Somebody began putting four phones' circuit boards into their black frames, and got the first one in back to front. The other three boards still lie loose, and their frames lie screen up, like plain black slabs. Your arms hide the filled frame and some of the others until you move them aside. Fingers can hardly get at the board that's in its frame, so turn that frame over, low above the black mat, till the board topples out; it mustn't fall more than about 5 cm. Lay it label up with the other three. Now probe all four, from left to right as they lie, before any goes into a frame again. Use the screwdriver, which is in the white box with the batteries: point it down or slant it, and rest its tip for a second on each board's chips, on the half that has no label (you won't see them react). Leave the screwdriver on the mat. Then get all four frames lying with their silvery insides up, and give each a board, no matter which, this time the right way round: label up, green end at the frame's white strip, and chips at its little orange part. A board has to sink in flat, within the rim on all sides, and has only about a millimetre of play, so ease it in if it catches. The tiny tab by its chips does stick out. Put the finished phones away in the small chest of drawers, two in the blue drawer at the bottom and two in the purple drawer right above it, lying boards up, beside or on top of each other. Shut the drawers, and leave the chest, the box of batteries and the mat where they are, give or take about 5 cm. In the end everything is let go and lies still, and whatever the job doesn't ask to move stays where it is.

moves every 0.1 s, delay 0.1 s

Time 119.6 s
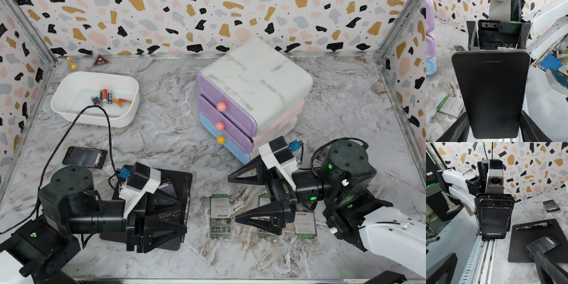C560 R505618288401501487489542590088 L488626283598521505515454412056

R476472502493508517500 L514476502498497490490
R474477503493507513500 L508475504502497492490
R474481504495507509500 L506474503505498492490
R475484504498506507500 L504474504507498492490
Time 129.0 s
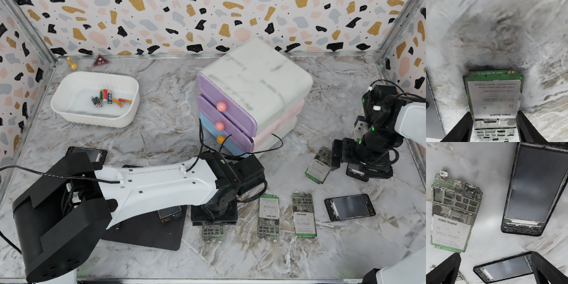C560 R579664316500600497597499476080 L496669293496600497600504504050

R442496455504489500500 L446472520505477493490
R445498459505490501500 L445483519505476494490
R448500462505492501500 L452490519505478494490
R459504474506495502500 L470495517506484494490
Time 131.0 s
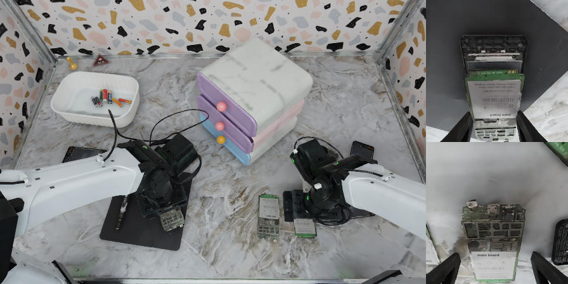C560 R554672294501600500600499494080 L470668300501600500593499537050

hold
hold
hold
hold
R500500499500500500462 L498500501
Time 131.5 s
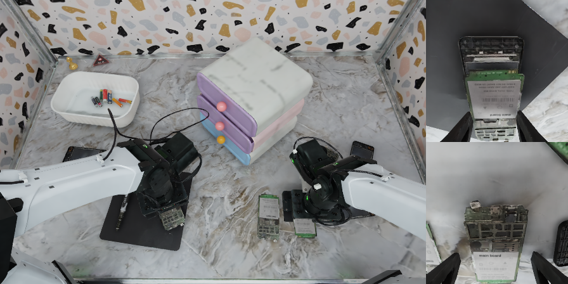C560 R554672295500600500600500494080 L471667300501600500593499537050

R501500499500500499462 L497500504
R500500499500500500479 L495500509
R500500499500500500492 L493500513
R500500499500500500492 L494501512
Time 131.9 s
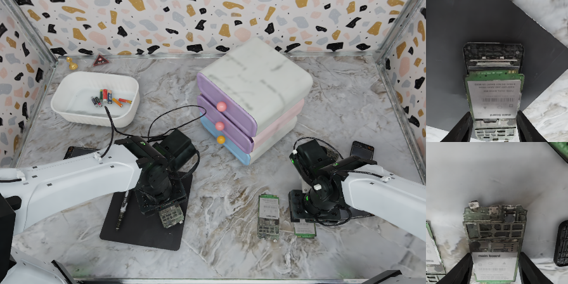C560 R554672294500600500600500495050 L470667302502600500592498539050

R500500499500500500492 L495503509499503501490
R501499500 L497506503498503501490
R500498500 L497507499498503502490
R501492498 L498507498498503502490
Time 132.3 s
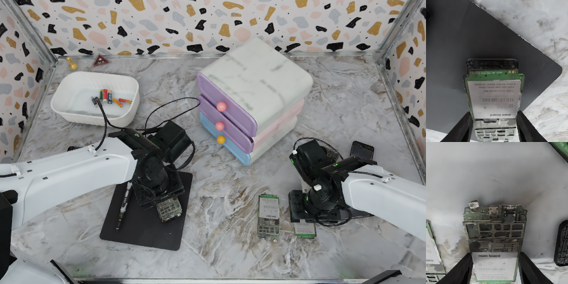C560 R554672294500600500600500495050 L468666305503600502592497539050

R502487497499500499490 L499507498498502501490
R505478495497503498490 L499508499
R507471494496506498490 L500509499
R509469503499516500490 L500510500
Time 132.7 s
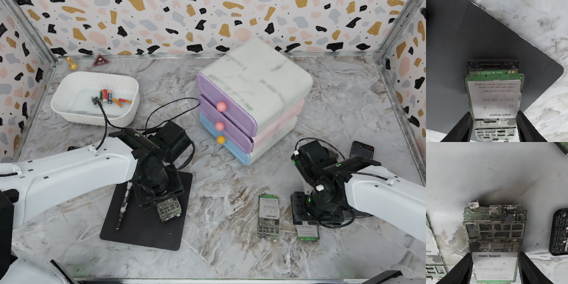C560 R555670292501600497600498494050 L468666305502600501593498538050

R512471509502525500490 L501511500
R520481512503539501490 L501511500
R524488514503549501490 L500511499
R529492514503556501490 L499510498
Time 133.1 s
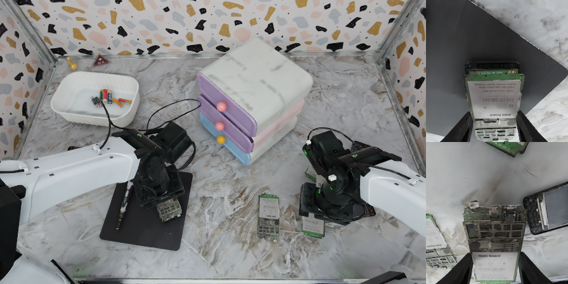C560 R559663294501600498595499470050 L468667305502600501593498538050

R530494513503558500490 L498510497
R530495513503559500490 L498509496
R530495514503560500490 L498508497
R529499515504555500490 L498508496
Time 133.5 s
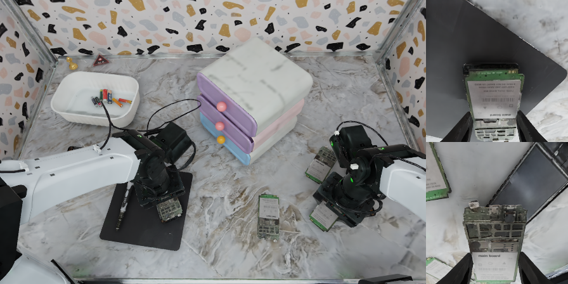C560 R568663297500600499564499423050 L468668305502600501593498538050

R527502517505550500490 L499507497
R520507515504538500490 L500504498
R515511511502528500490
R509512504500517500490
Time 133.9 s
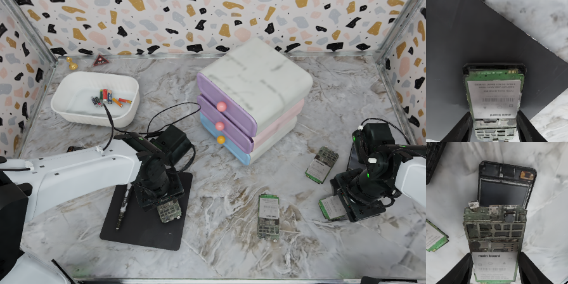C560 R576664300500600502523502403050 L468670305502600500593498537050

R506510501499510500490
R504506501499505500490
R503503503499504500490
R503502503
